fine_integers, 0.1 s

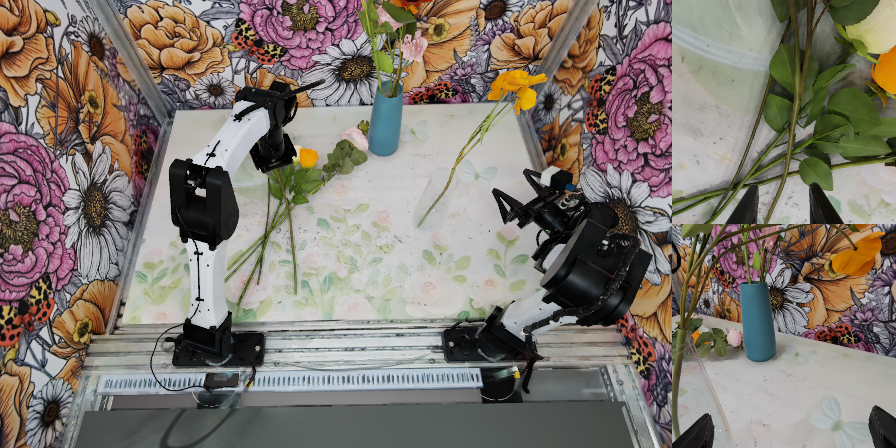R 318 -368 185, 85 53 0, 53 -85 -1, 95. L 424 187 122, 10 9 -99, 41 -91 -4, 32. Camera -160 22 888, 48 1 -88, -1 -100 -2
31794,-36849,18538,-19032,-5350,-18973,9453,42399,18721,12225,-30060,-6378,-1836,3170

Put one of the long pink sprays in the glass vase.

31817,-36847,18551,-19034,-5357,-18977,9430,44918,19001,8809,-30478,-5571,-2528,2419
